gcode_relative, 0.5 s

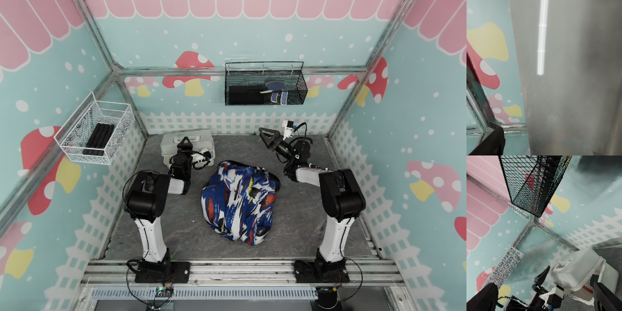R 497 -91 276, 60 77 21, 52 -17 -84, 84. L 524 265 163, 99 10 -4, -5 4 -100, 71. Camera -111 43 881, 62 -1 -78, 0 -100 1

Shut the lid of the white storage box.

T1 G91 G1 X0.0 Y0.0 Z0.0 A0.0 B0.0 C0.0 S84.0
T2 G91 G1 X-12.7 Y-1.0 Z-39.5 A-0.9 B6.6 C0.1 S73.2
